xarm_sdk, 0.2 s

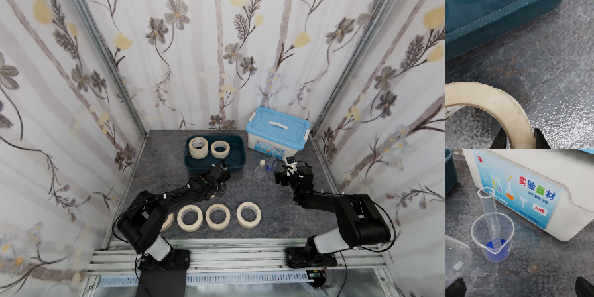R 384 -264 97, 88 12 -46, 17 -98 8, 95. L 302 82 87, 49 -20 -85, -42 -91 -2, 23. Camera -125 72 903, 63 -2 -77, -2 -100 0
right.set_servo_cartesian([384.4, -263.7, 97.3, 170.6, -62.0, 18.1])
right.set_gripper_position(850)
left.set_servo_cartesian([302.0, 82.0, 86.8, -178.4, -31.8, -25.4])
left.set_gripper_position(209)

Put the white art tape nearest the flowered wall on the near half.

right.set_servo_cartesian([384.4, -263.6, 97.4, 170.6, -62.0, 18.1])
left.set_servo_cartesian([307.3, 74.2, 62.3, -179.3, -38.7, -23.0])
left.set_gripper_position(0)
